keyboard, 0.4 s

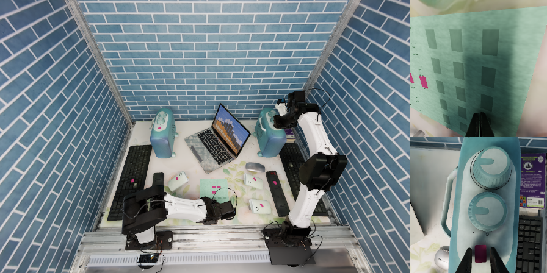R 385 646 621, -5 87 50, 99 0 10, 21. L 26 869 260, 5 91 42, 3 42 -91, 0. Camera 884, 0 77 64, 100 0 0

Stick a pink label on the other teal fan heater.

R> r7 x1 L> f1
